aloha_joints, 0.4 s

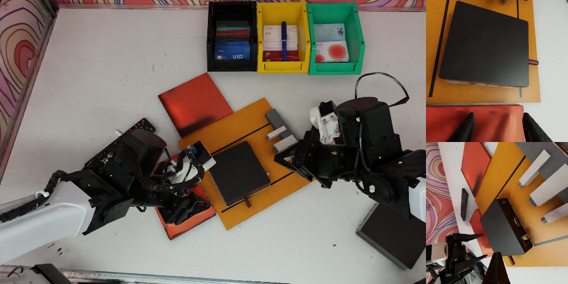R joints 25 77 35 -8 -30 55, 261 -90 97, 32 70 -64, -18 -62 -76, 0. L joints -36 80 29 -5 25 10, 202 71 43, 16 -63 -76, -82 -51 25, 52. Camera 18 3 696, 42 6 -91, 2 -100 -5
[-0.633, 1.398, 0.502, -0.091, 0.441, 0.179, 0.57, 0.437, 1.346, 0.607, -0.132, -0.523, 0.954, 0.00]

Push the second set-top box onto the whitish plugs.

[-0.657, 1.400, 0.357, 0.258, 0.306, 0.283, 0.68, 0.412, 1.078, 0.432, -0.026, -0.619, 1.156, 0.00]
